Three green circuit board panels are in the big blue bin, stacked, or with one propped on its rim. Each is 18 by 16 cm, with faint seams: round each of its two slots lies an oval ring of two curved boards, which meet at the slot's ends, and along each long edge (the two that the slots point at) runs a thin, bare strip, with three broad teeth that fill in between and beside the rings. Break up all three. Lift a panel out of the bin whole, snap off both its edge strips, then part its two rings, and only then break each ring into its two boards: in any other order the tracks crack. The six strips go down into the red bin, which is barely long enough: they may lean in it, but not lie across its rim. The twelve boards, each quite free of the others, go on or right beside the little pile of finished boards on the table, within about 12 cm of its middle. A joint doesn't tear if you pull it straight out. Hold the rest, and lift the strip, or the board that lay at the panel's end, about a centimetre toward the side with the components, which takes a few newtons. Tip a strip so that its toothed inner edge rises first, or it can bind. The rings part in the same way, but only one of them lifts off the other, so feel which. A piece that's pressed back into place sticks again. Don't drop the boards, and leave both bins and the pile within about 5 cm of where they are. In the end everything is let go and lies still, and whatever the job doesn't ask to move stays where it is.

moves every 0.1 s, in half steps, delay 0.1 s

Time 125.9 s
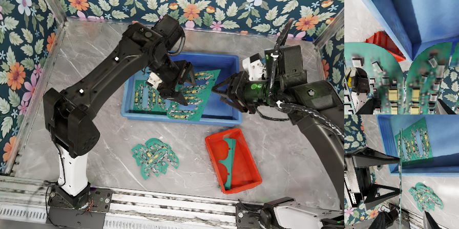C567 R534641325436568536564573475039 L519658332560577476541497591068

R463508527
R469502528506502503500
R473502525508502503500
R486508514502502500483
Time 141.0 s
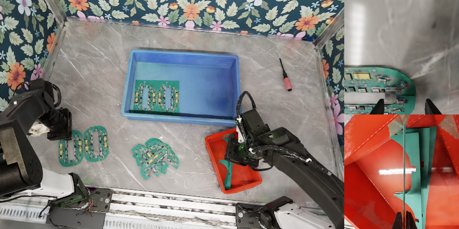C567 R554694291477597506594524474002 L411705317501600498485502599045

R505514491
R505512491 L500504500
R503506494 L500508500
R502502496 L500514500
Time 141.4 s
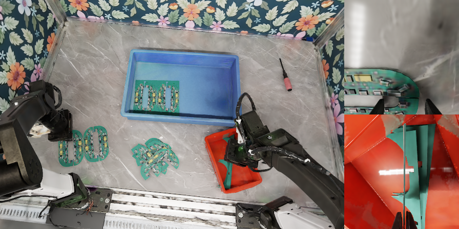C567 R554695290478597506594523473002 L411706316501600498484502599045

R502502498 L500516502
L498514502
L498514502
R502500498498500500517 L500514500500500500470
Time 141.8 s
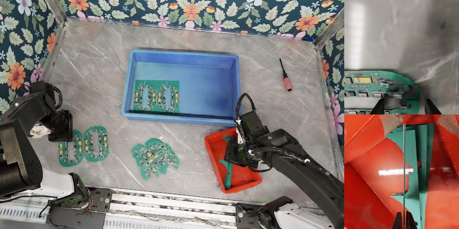C567 R554695290478597506594523473002 L411706316501600498484502599045

R502500498498500500517 L500514500500500500470
R502500500500500500513 L501512494498500498483
L501512494496500498494
L501512494496500498494
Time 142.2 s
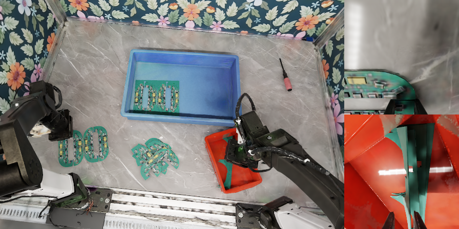C567 R554695290478597506594523473017 L411706318500600500484500599021

L501512494496500498494
L502506496496500498504
L502502496
L500496498
L500492500
L500492500
L500492500
L500492500
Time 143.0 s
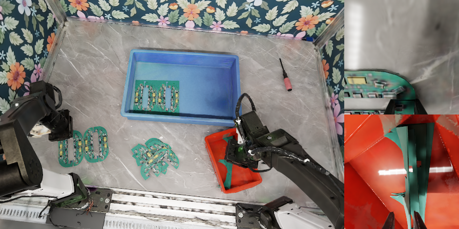C567 R554695290478597506594523473017 L411706317500600500484500599021

L498492502
L498492502
L500496500
hold
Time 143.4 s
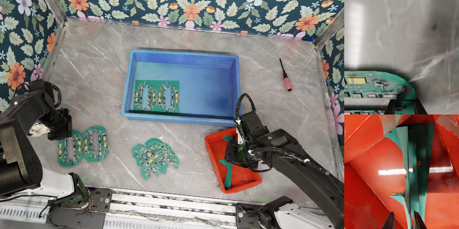C567 R554695290478597506594523473017 L411705318501600499484501599021

hold
hold
hold
hold
R504488498 L500494502500502516500
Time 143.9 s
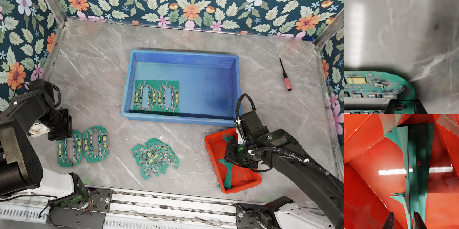C567 R554695290478597506594523473017 L411705317501600498484502599021

R510476497 L500486502496502531500
R521450493 L500482500495500543500
R533428492 L496476498494496551500
R528434495498498498500 L488476497497492543500
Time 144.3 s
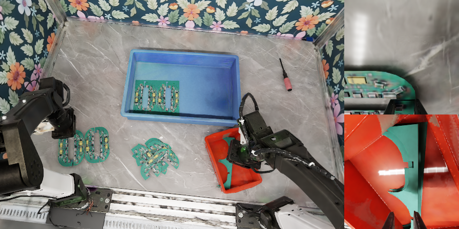C567 R557691290478597508593523472017 L413704318486599495487503599021

R541440489495496493500 L486476498499492540500
R556450477488496485500 L484476498499492540500
R568446478488498483500 L486476500499492540500
R574444479489496479500 L490478503497494541500
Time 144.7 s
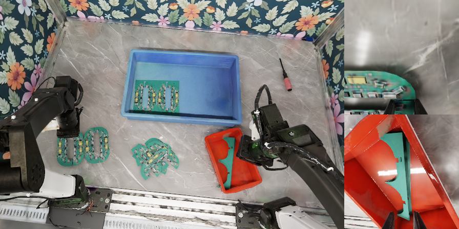C567 R564682290481598507594520471017 L413702317469595493486502599021

R582448476489494477500 L490482499495494541500
R588452474489492473500 L492482497495494541500
R566464476489492479500 L489484495498494532500
R562464477489492479500 L483486494499494522500
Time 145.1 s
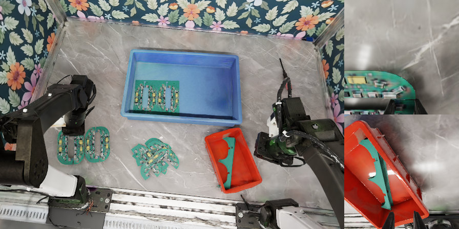C567 R575675289491600505595510470017 L413700318454588491485503599021

R566462478489492479500 L477490495500496516500
R554468484492496483500 L471496493502498500500
R533478488493494489500 L467500494503500488500
R513490488491494495500 L463504492505500473500
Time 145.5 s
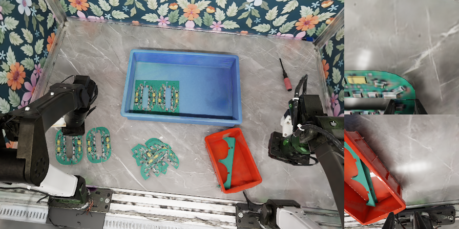C567 R583671287499600503596502471017 L409700317453588489481502598021

R507492491494496497500 L473506495508506463500
R505492495 L479514496509508457500
R506492497 L484518500511512452500
R504492500 L492526503511514452500
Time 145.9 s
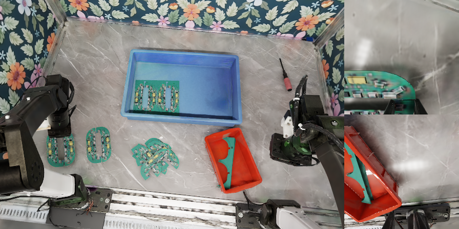C567 R583671286500600501596501473017 L403701315471595490477503597021

R504496500 L499528506512514452500
L507532507513514454500
L511536507513512456500
L515528508510512469500
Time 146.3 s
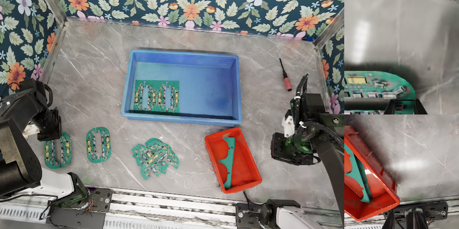C567 R584670286500600500596500473017 L400704315492600494478504598021

L515518510508512481500
L515510508507510489515
L511508505503506494515
L508508503504504496511
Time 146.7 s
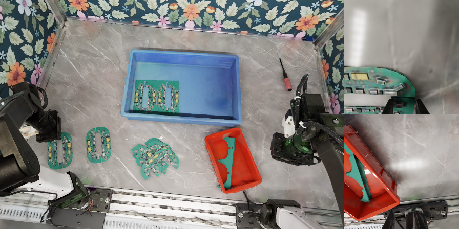C567 R584670286500600500596500473017 L402705316499600497482503598035

L506508503
L504508502
L504506500
L504480500
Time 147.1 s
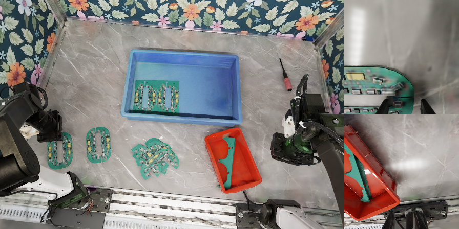C567 R584670286500600500596500473017 L402706316500600498483502599035

L506458499
L530452495500514500513
L551448492502526500513
L573460489502540502507
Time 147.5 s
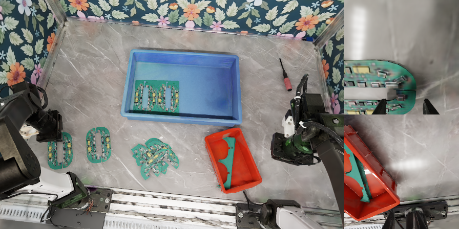C567 R584670286500600500596500473017 L405702316501600499488502599047

L584476482500546500500
L562490477496532500500
L560492477496530500500
L564492480498534500500
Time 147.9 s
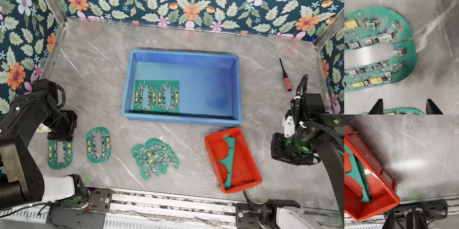C567 R584670286500600500596500473017 L417700314501600499509501600047

L552490482500528502500
L558490481500532502500
L562490483500534502500
L552490484500528502500
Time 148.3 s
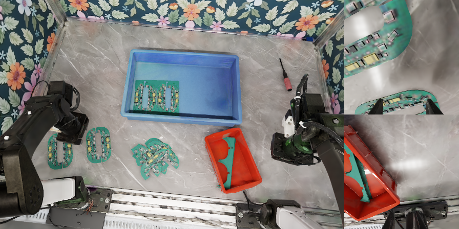C567 R584670286500600500596500473017 L428700312501600499529501596047

L552490484500528502500
L546490484500524502500
L550492484500526502500
L545492485500522502500
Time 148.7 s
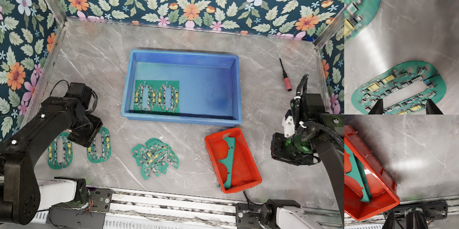C567 R584670286500600500596500473017 L438700311501600498547501588047

L535492486500516502500
L529490489502512502500
L523492489502508502500
L517492492502506502500
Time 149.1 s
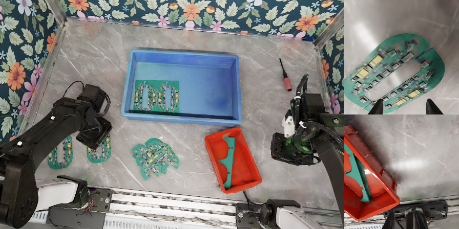C567 R584670286500600500596500473017 L444701309501600498556501583047

L507492495502548502500
L502490498502592502500
L498490498502630502500
L498490498502652502500
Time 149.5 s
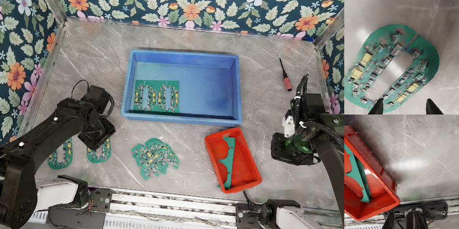C567 R584670286500600500596500473017 L445701308501600498579501561047

L498490498502616502500
L498490498502574502500
L498496498502538502500
L498502500502520502500
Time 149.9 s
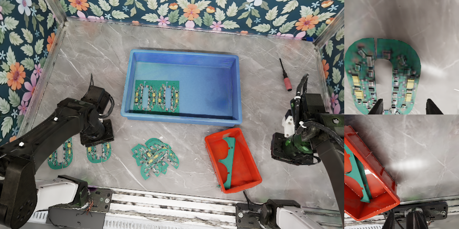C567 R584670286500600500596500473017 L446701308501600498598500520047

L498508500502510502500
L500512502504506502500
L501508506
L501502506
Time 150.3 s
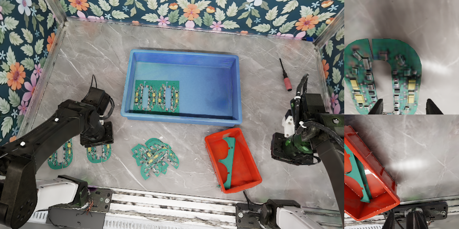C567 R584670286500600500596500473017 L445703306501600497599500516047

L501498508
L501496506
L501496506
L500496504
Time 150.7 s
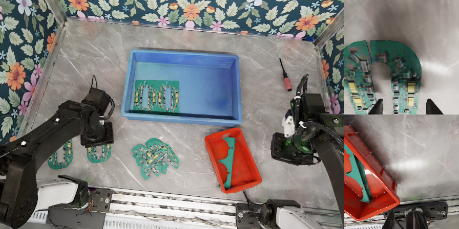C567 R584670286500600500596500473017 L445703307501600498599500516047

L499496506
L498496504
L496496504
L498496504
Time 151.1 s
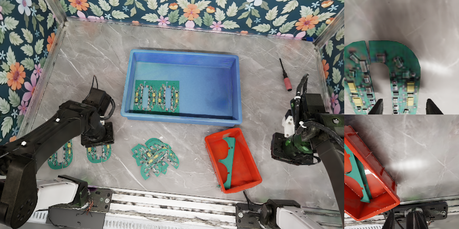C567 R584670286500600500596500473017 L445703307500600498599500515047

L498496504
L500496504
L500496504
L500496504
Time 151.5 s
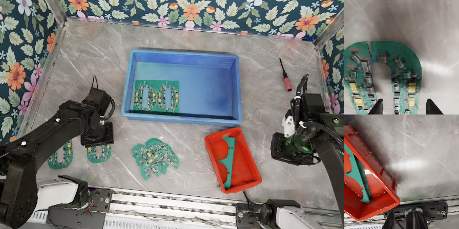C567 R584670286500600500596500473017 L445703307500600498599500515047

L500498504
hold
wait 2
L504508498
L505518493
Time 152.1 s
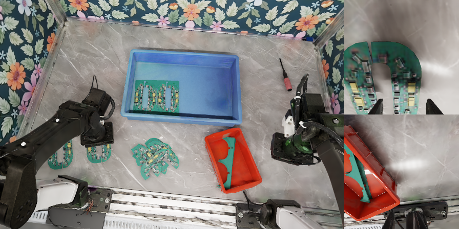C567 R584670286500600500596500473017 L445703307500600499599500515047

L503518492
L501516488
L499518490
L499522490
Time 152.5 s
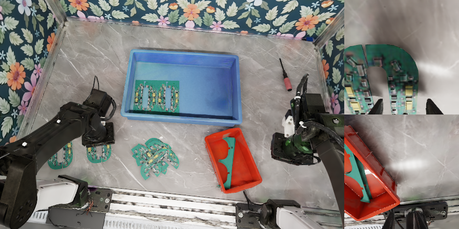C567 R584670286500600500596500473017 L446704308501600501599499514047

L497528488
L497530488
L497526488494498503500
L497520488494498503500
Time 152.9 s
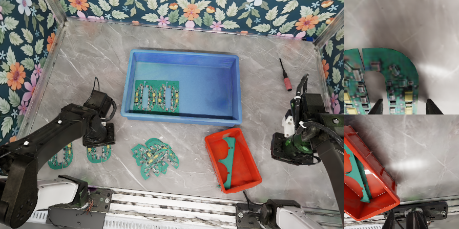C567 R584670286500600500596500473017 L446706308501600501599499514047

L497516488494498503478
L496516486494498503478
L496516484492498503487
L496516484492498501493
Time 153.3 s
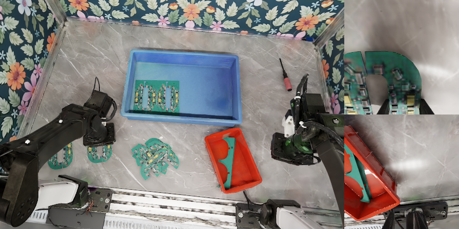C567 R584670286500600500596500473017 L446706309501600502599499514032

L496514484492498501493
L498514484492498501493
L498502486492498501490
L496488486492498501490
L497468488492498501490
L497446490494498501490
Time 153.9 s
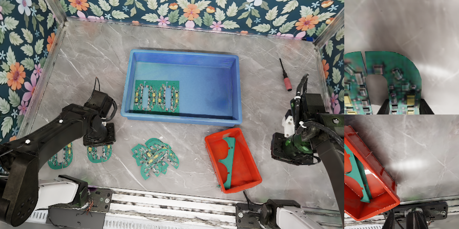C567 R584670286500600500596500473017 L446706308500600500599500514032

L500438496
L500438498
L497460492
L497476490
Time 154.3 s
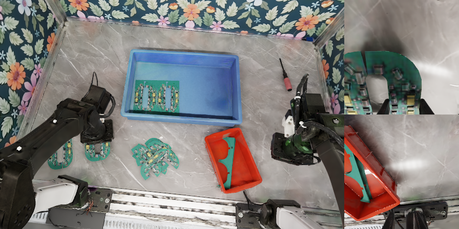C567 R584670286500600500596500473017 L446698308500600501599500514032

L497486492
L500486498
L502486502
L502486502
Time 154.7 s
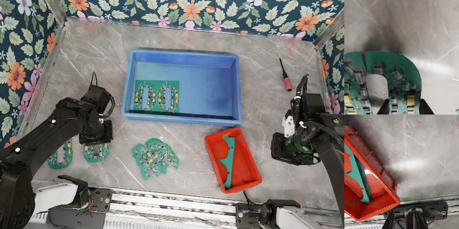C567 R584670286500600500596500473017 L446698307499600499599501514032

L502488502
L502492500
L502496500
hold
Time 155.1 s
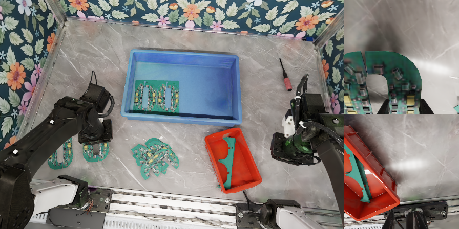C567 R584670286500600500596500473017 L446696307499600499599501514032

hold
hold
L526498495503496492490
L549496490506490483490
L573492485509486477490
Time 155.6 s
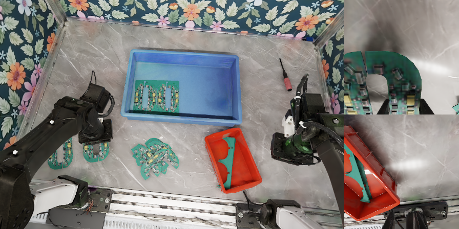C567 R584670286500600500596500473017 L448695307502600500599498515032

L586496480511480471490
L578502479507478471490
L580504478507474471490
L584502482508472469490
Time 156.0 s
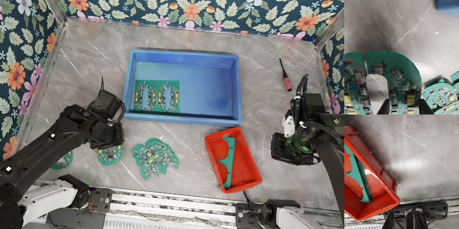C567 R584670286500600500596500473017 L461693304515599506596484521032

L581502484509474471490
L583500486508472469490
L585500490510472469490
L579500491510474469490
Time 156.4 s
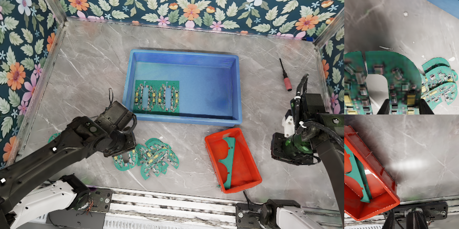C567 R584670286500600500596500473017 L474692299528595512591470529032

L582498494510472469490
L584496498514468468490
L581496501515472470490
L571504504513472472490
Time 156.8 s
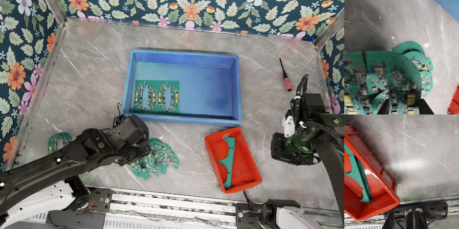C567 R584670286500600500596500473017 L487691295540590519583456534032

L564510511513472474490
L544526515510476481490
L528536515509484487490
L514540518509488491490
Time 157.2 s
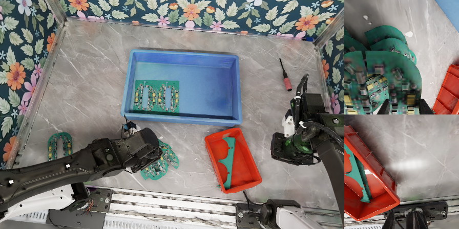C567 R584670286500600500596500473017 L494693294545586524576448540032

L508542517509492495490
L506538515507494495490
L503536512508496497490
L503524510508498497490
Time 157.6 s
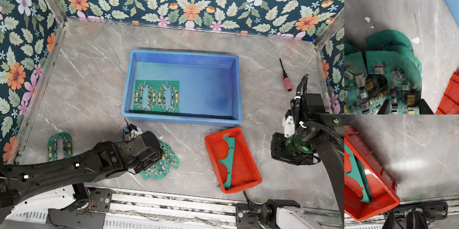C567 R584670286500600500596500473017 L494699295546585526574447542032

L503514510508498497490
L501502508
L499494506
L499484506
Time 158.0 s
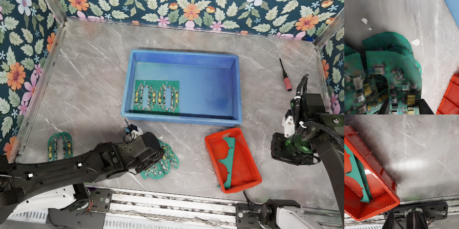C567 R584670286500600500596500473017 L495699296547584528573446542032

L499474506
L501466506
L501466506
L499478506
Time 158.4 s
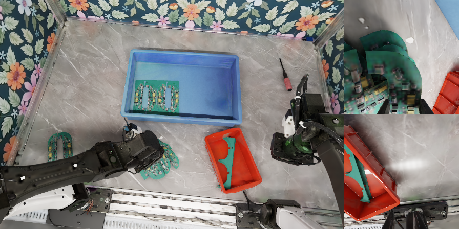C567 R584670286500600500596500473017 L495694296547584528572445542032

L496490504
L496498504
L499498506
L503496508
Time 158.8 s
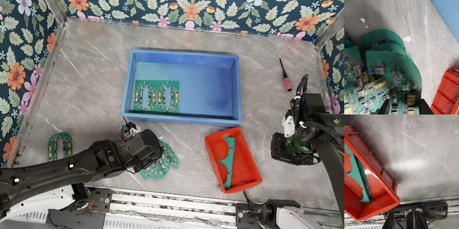C567 R584670286500600500596500473017 L494693296546584527573446542032

L503496508
L505496507
L505496505
L507496505
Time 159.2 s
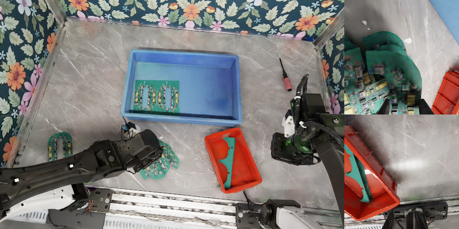C567 R584670286500600500596500473017 L494693296546584529573446542032

L504498504
L504498502
hold
hold
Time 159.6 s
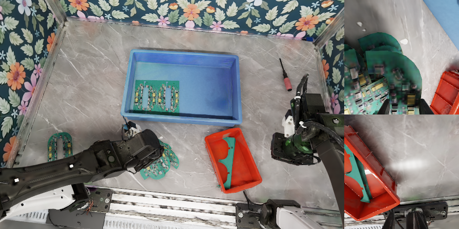C567 R584670286500600500596500473017 L495693297547583530572445541032

hold
hold
L491506495493500509490
L483510494490500517490
L472518487481500530490
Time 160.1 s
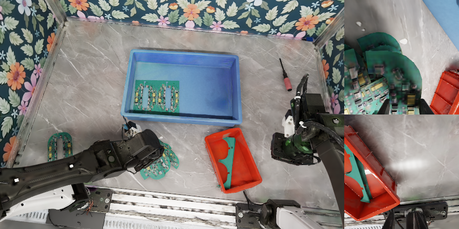C567 R584670286500600500596500473017 L495692297545584529573446542032

L460526483475500541490
L449534478469500548490
L440538473466500552490
L436538469464500555490
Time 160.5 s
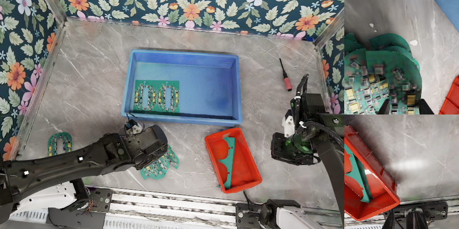C567 R584670286500600500596500473017 L492695296529593521581464546032

L434536466464500555490
L435534465465498548490
L438536467469498544490
L448534472476498533490
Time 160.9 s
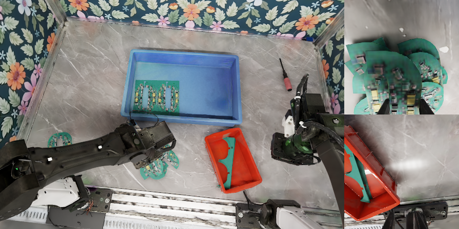C567 R584670286500600500596500473017 L487699294509599510586487549032

L461532476481498524490
L470520481486498516490
L476514483487498512490
L476510485489498509514
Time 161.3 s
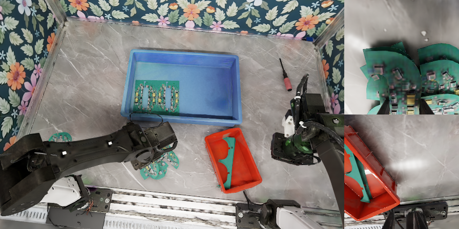C567 R584670286500600500596500473017 L485702293503600506587495549032

L476508485489498509510
L476508485489498509507
L476508485489498509500
L480508486489498509500
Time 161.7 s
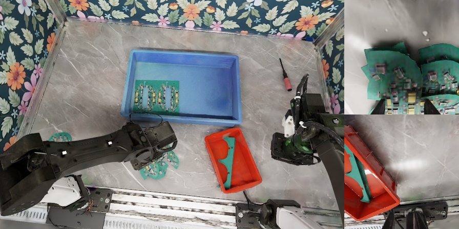C567 R584670286500600500596500473017 L484702293502600505587496549043

L482508488493498507500
L487488491495500505500
L487466495
L462456498498504502500
